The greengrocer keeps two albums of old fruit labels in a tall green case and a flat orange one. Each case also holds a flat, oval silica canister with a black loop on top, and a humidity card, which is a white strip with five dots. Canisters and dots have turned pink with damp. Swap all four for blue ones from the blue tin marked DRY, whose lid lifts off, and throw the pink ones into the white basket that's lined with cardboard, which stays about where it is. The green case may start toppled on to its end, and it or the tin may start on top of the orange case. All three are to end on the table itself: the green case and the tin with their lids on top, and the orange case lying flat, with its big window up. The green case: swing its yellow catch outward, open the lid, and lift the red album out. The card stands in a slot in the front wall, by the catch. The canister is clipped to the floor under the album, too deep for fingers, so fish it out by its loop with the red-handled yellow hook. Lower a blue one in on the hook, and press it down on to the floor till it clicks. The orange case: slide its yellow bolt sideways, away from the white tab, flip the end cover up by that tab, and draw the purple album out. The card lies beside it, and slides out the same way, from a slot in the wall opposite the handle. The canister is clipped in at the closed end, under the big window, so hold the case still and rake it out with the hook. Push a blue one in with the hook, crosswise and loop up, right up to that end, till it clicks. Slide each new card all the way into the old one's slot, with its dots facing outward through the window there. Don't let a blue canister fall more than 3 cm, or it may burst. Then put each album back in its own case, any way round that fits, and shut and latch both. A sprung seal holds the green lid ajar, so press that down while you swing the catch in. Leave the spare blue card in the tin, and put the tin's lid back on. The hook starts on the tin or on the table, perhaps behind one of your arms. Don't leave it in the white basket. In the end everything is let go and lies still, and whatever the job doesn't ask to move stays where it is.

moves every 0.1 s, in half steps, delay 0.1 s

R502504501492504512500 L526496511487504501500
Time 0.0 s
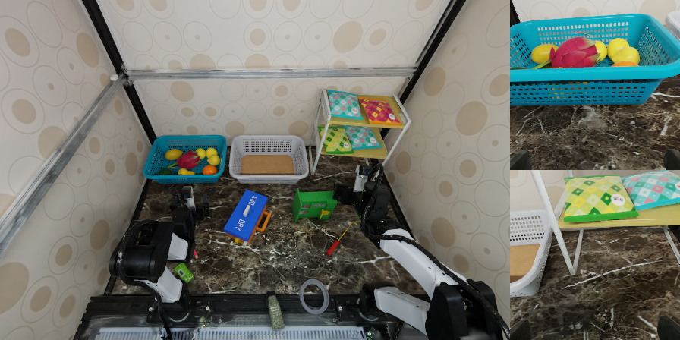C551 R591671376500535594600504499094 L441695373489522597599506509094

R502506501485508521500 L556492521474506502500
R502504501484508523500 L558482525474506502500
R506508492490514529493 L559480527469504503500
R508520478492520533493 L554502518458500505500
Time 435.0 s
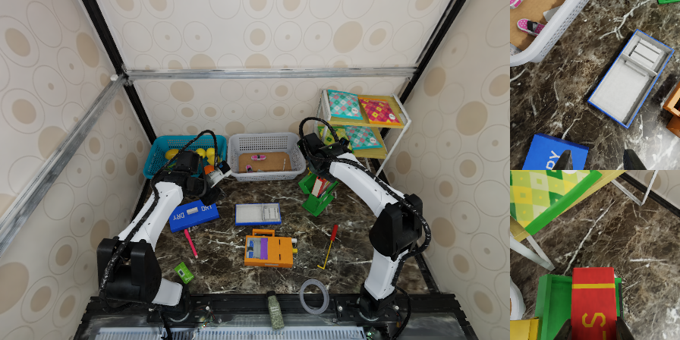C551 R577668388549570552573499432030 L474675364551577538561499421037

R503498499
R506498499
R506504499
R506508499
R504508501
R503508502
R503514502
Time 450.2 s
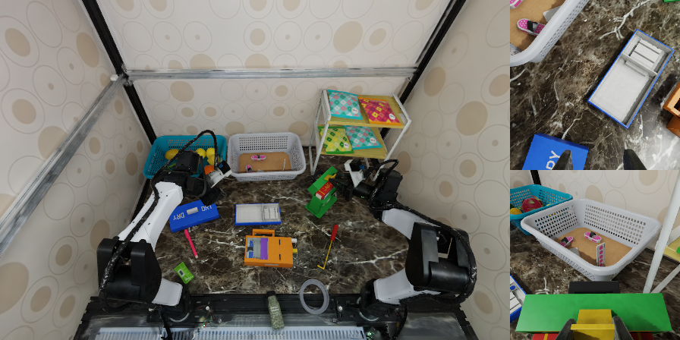C551 R578674382430524567569499572028 L474675364551577538561499421036

R511522484493500495490
R507520486493500495490
R506520487493500495490
R505520489493500495490
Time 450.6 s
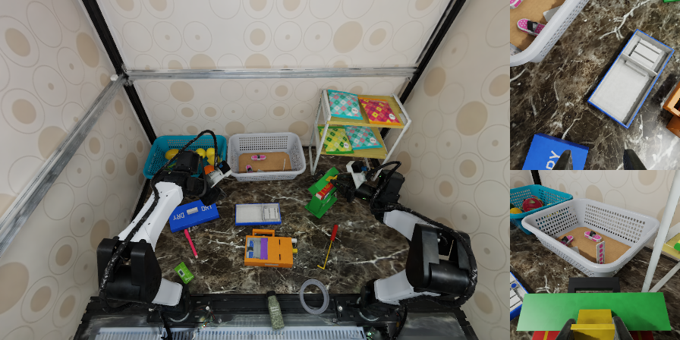C551 R579674381430524567569499572028 L474675364551577538561499421036

R505520489493500495490
R505520489493500495490
R505520489493500495490
R503518492493500495490
R499518494495500497490
R498518496
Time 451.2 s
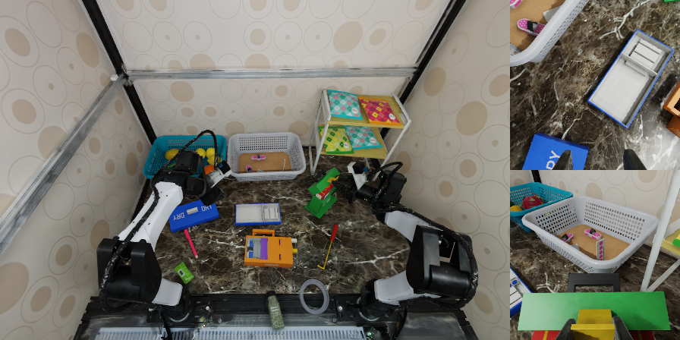C551 R580674380430525567569499572028 L474675364551577538561499421036

R497516498
R497516498
R497516498497500498514
R498516499497500498513
R498516499496500499512
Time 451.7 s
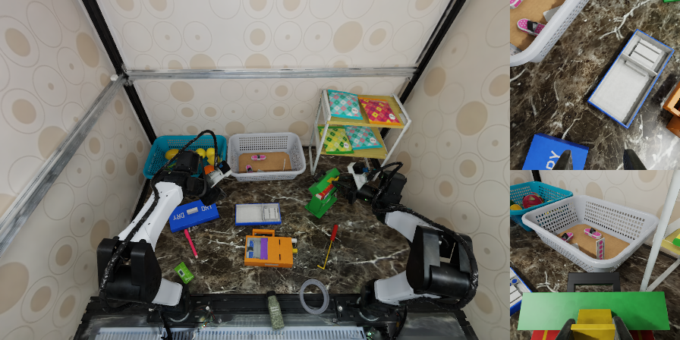C551 R580675380431526567569498572033 L474675364551577538561499421036

R498496503
R495484507
R495482507
R487470515490500493519
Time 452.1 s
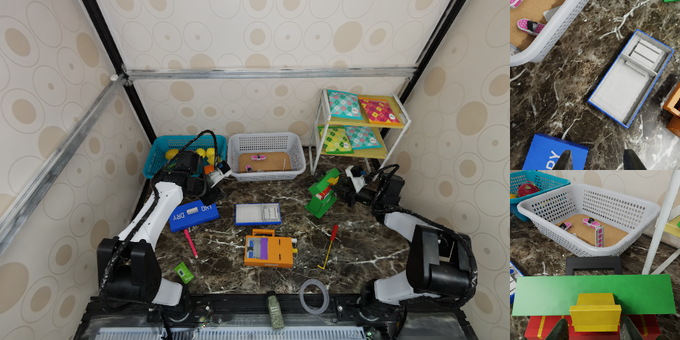C551 R581679379432529567570498572039 L474675364551577538561499421036

R477458523479500481519
R468456532472500471522
R467474526466500464513
R469516520459504464507
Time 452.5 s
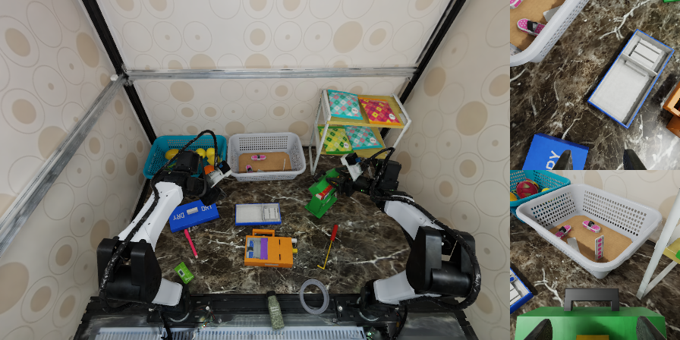C551 R576669385433538564568496573066 L474675364551577538561499421036

R472548519455506466500
R488568504464506475500
R505570493476506481500
R526554477488504489500
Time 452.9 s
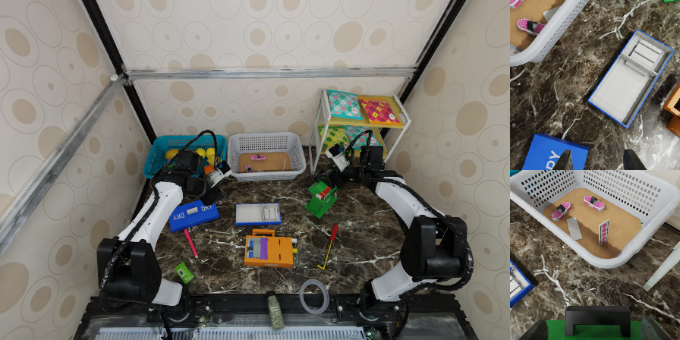C551 R570674388440557556568500573069 L474675364551577538561499421036

R537542467495502494500
R547546457495502494500
R552552449494502491500
R535540461495500494500
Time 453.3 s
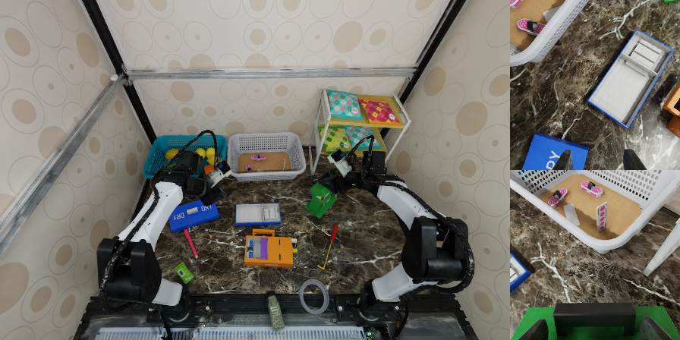C551 R575680385442560555569501572069 L474675364551577538561499421036

R514506476
R515492474501498498492
R524488465498498499492
R531482458498498499487
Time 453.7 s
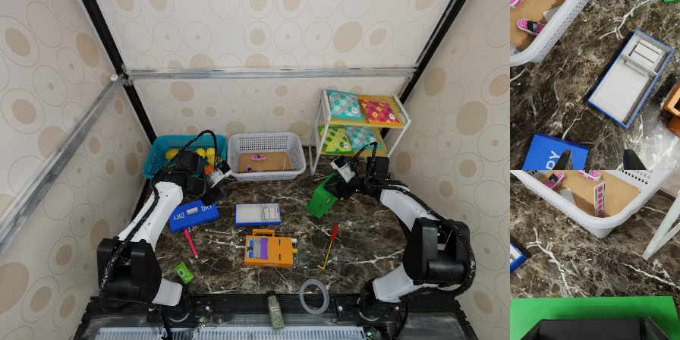C551 R578682382443561555569500572065 L474675364551577538561499421036

R530480460500498500491
R527480465501498498494
R514480473503498499494
R510476475504496501486
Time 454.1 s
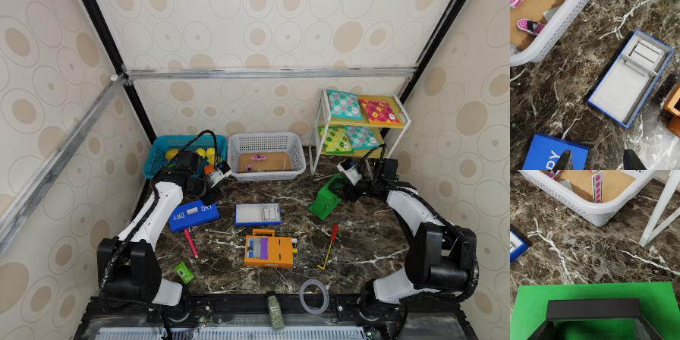C551 R583682378444563554570501571060 L474675364551577538561499421036

R507474476505496503486
R510472475505496503487
R510470475505496503490
R507468476507496505490
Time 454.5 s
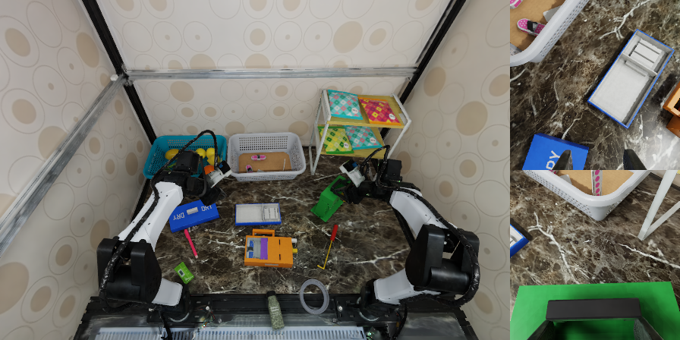C551 R585682376445564553570501571059 L474675364551577538561499421036

R504468481507496505490
R499468484507496505490
R495468487508496506490
R494468488508496506490
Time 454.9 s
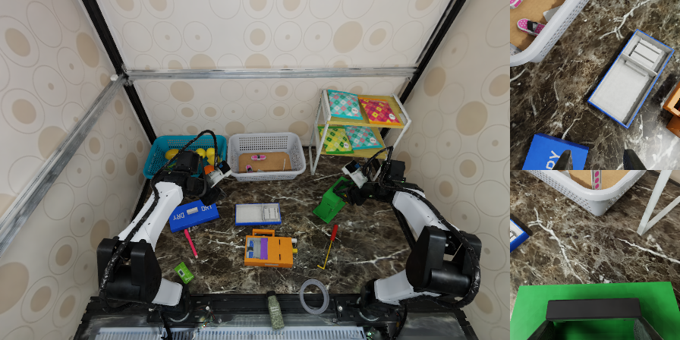C551 R587682375445565553570501571059 L474675364551577538561499421036

R492468490508496506490
R492468490508496506490
R491470492508496506490
R490472498508496506490
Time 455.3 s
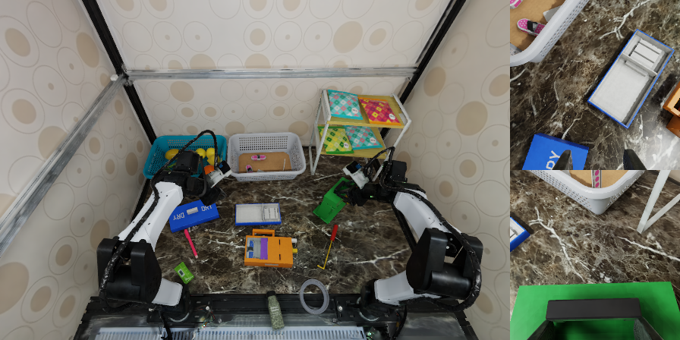C551 R587681373446565553570501571059 L474675364551577538561499421036

R488476504508494506490
R490478508508496506490
R490480508509496504490
R492480509509496504490
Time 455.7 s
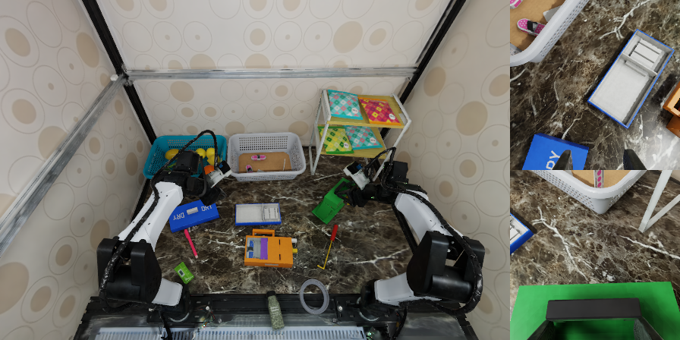C551 R587680372445565553570501571059 L474675364551577538561499421036

R493482510509496504490
R498484510508498503490
R499486509507498500490
R500488510506500499490
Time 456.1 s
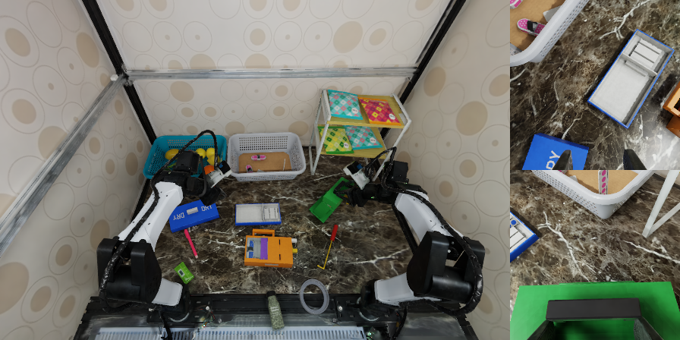C551 R586679372443563552569502573059 L474675364550577538561499421036

R503490509506500499490
R503490509
R503492509
R502492508
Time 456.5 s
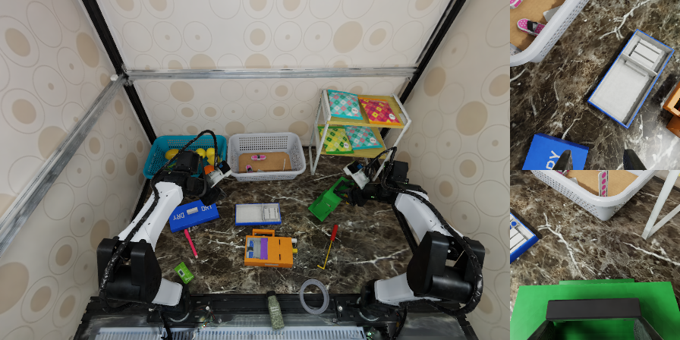C551 R586679372443562553569502573059 L474675364550577538561499421036

R503494507
R501494506
R502494504
R502494504
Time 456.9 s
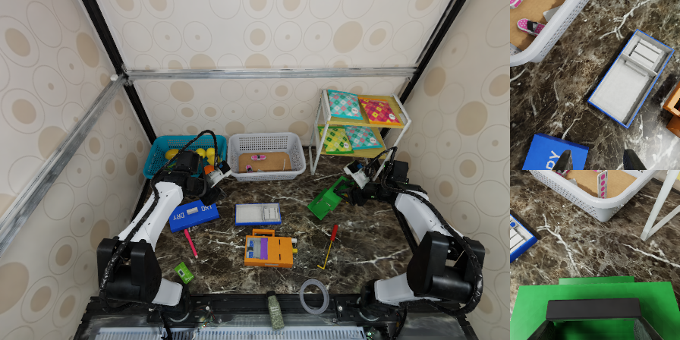C551 R586679373443562553569501573059 L474675364550577538561499421036

R502496504
hold
hold
hold
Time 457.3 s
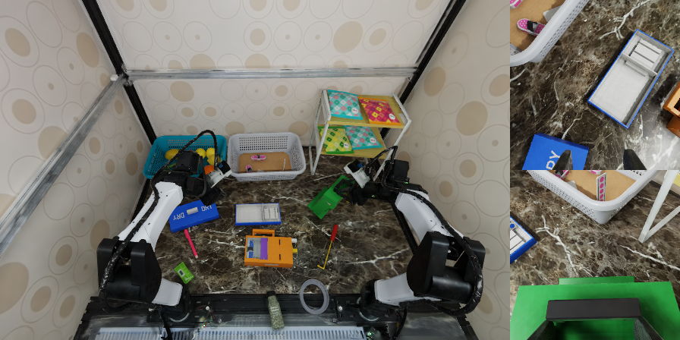C551 R586678373443562554569500573059 L474675364550577538561499421036

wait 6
R498508503
R494512505
R490514510
R489518512
R485522514497502498490
R484526516494502498490
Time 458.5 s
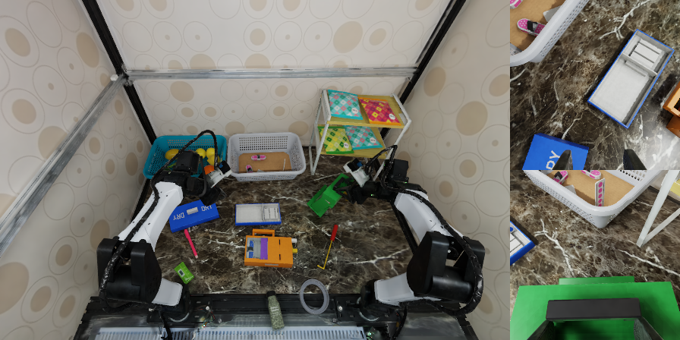C551 R585677375442560555568499573059 L474675364551577538561499421036

R487530515492504497490
R493530517492504494490
R501524516495506494490
R502522518496506492490
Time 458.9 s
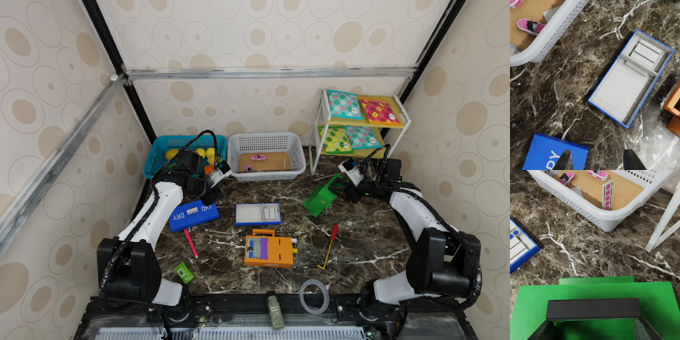C551 R581679376440560553567501574059 L474675364551577538561499421036

R502522518497508491490
R502522518497508491490
R502524518494508491490
R502524521494508491490
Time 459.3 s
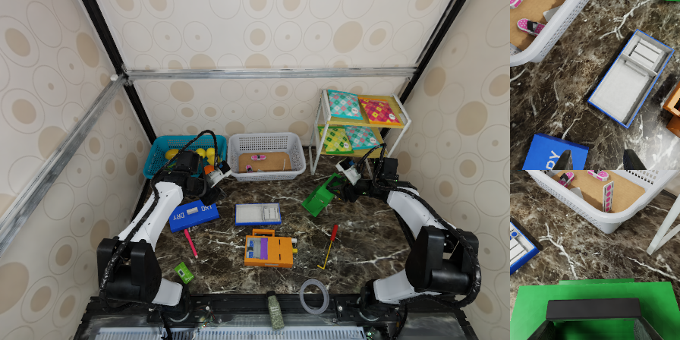C551 R580679377441561553567501574059 L474675364551577538561499421036

R505524518494508491490
R508524513494508491490
R512522511496508492490
R513522509496508492490
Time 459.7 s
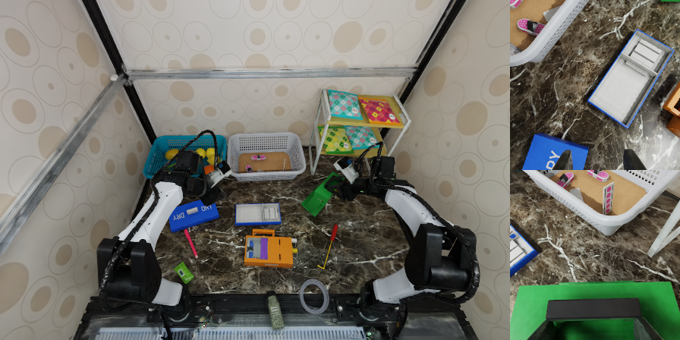C551 R579679378441561552567501574059 L474675364551577538561499421036

R513522509496508492490
R513522509494508491490
R512522508496506492490
R512520504496506492490
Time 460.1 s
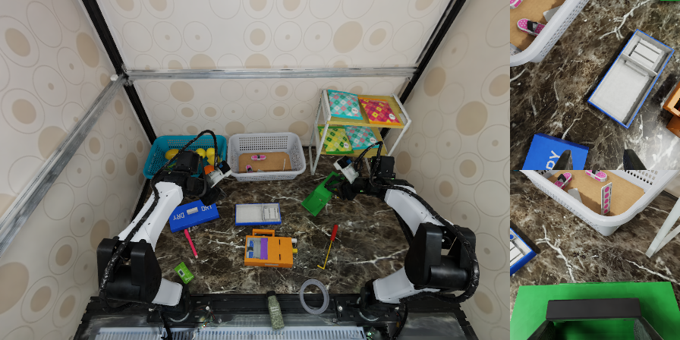C551 R579680379441561553567501574059 L474675364550577538561499421036

R513520499496504492490
R511518498495504494490
R508518496495502494490
R506518495495502494490
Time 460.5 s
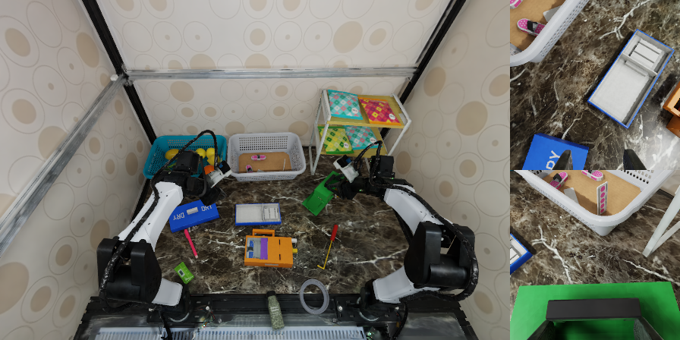C551 R579680380443562554569500573059 L474675364550577538561499421036

R506516495495502494490
R506516495496500495490
R507516493496500495490
R505516493496500495490
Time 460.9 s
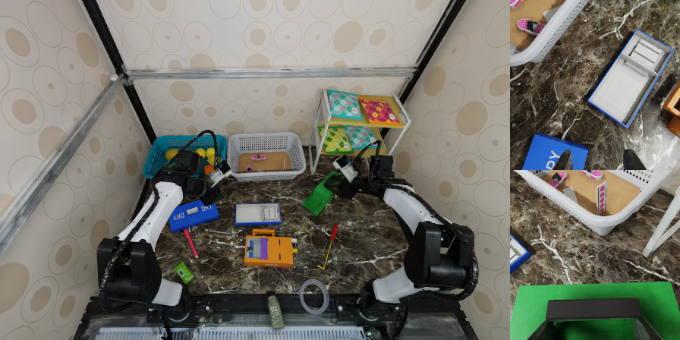C551 R579680380443562554569500573059 L474675364550577538561499421036

R505516493496500495490
R505516493
R503514492
R501510491
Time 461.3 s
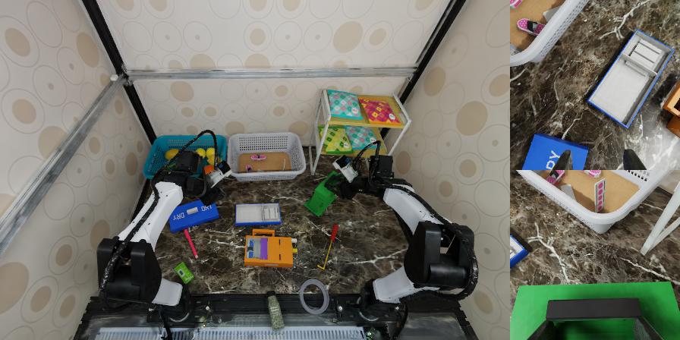C551 R580681381445563554569498572059 L474675364550577538561499421036

R497506491
R494504491
R496504492
R496504492
R496504492
R496504492
R496504492495500504518
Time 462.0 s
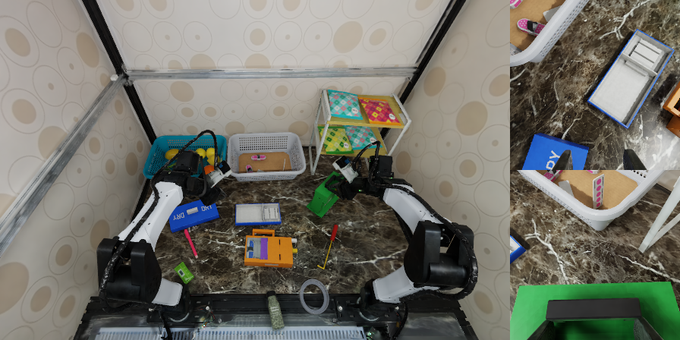C551 R580681381446564554569498572059 L474675364550577538561499421036

R496504492495500504518
R494504491497500505513
R494502491495500507500
R495500494495500507500
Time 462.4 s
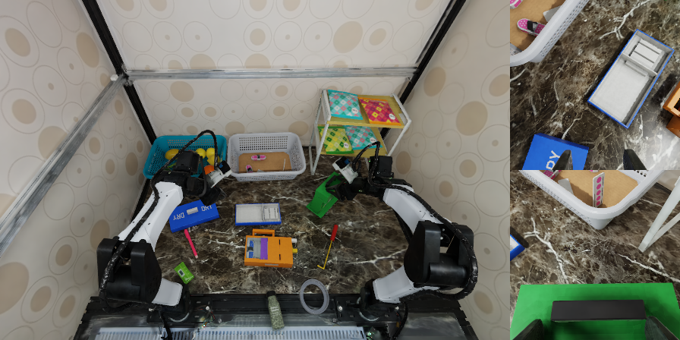C551 R580682380446564554569497573075 L474675364550577538561499421036

R496500495497500505500
R509496484
R521490473
R533486467498500503492
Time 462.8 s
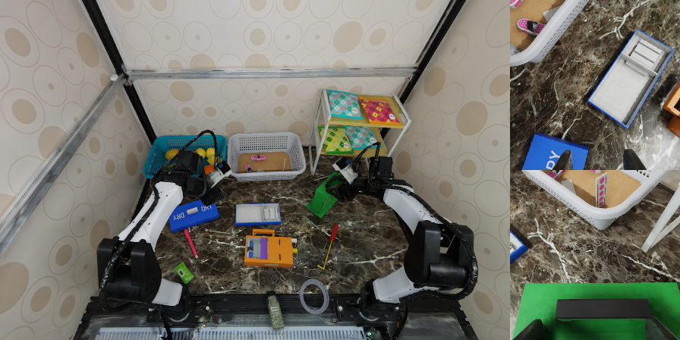C551 R580682379445564553569499573075 L474675364550577538561499421036

R533482467500498500492
R524482473502496501495
R516484477503494502482
R513484482503494502482
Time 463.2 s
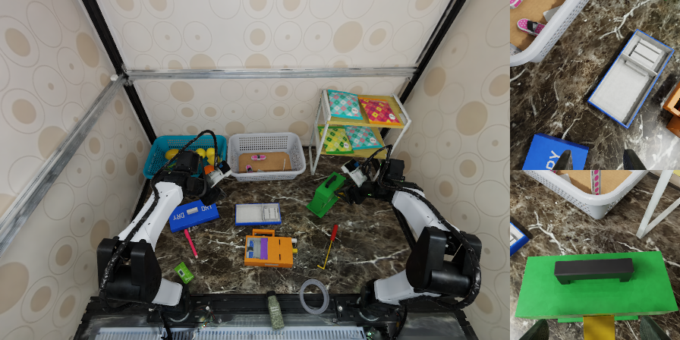C551 R586680375445564554570500571064 L474675364550577538561499421036

R512486486505494503490
R511484488505494503500
R510484490506494502500
R510482490506494502500
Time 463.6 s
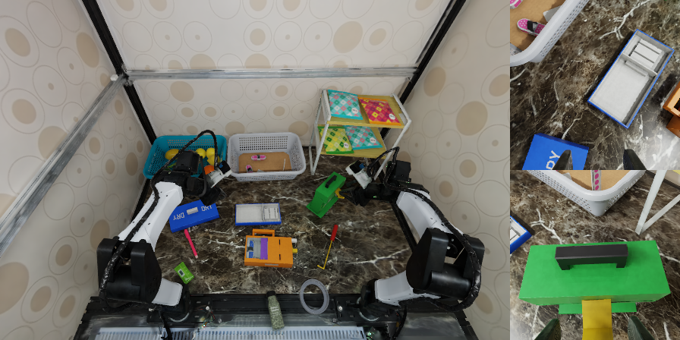C551 R589680373444564553570501572051 L474675364550577538561499421036

R506482492506494502500
R502482494506494502500
R497484498506494502500
R497484501506496502500
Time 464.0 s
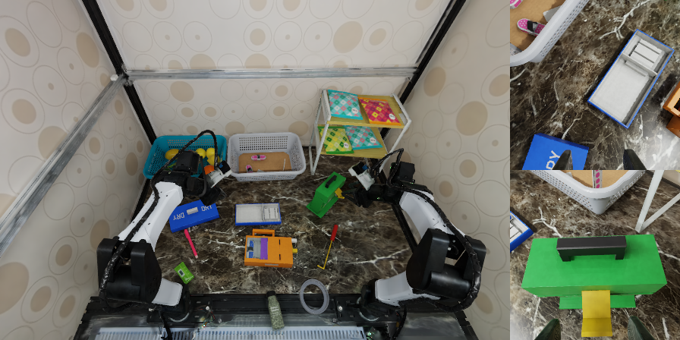C551 R591680372443563553569501572051 L474675364550577538561499421036

R499484502504496501500
R499484502
R499486502
R499484504
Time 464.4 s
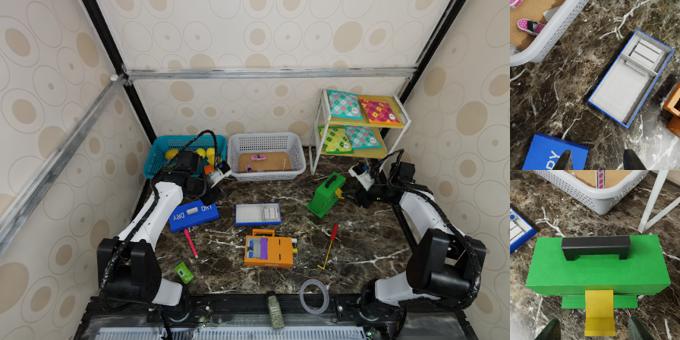C551 R590679371442563552568502573051 L474675364550577538561499421036

R501486506
R503488507
R502494504
hold
